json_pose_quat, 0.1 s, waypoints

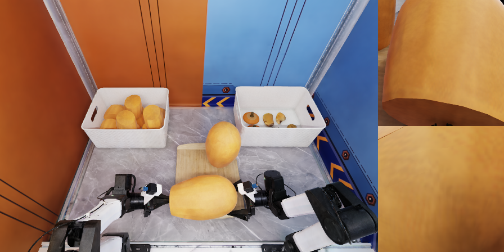R 174 -93 70, -1 98 -20, 100 -1 -8, 93. L 173 144 83, 13 -96 -25, -99 -14 1, 8. Camera -129 57 873, 65 1 -76, 0 -100 -1
{"right": {"position": [0.174, -0.093, 0.070], "rotation": [0.465, -0.567, -0.528, -0.428], "gripper": 0.093}, "left": {"position": [0.173, 0.144, 0.083], "rotation": [0.405, 0.601, -0.516, 0.458], "gripper": 0.008}}

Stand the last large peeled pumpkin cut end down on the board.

{"right": {"position": [0.172, -0.093, 0.111], "rotation": [0.467, -0.518, -0.557, -0.452]}, "left": {"position": [0.177, 0.127, 0.119], "rotation": [0.428, 0.536, -0.535, 0.494]}}
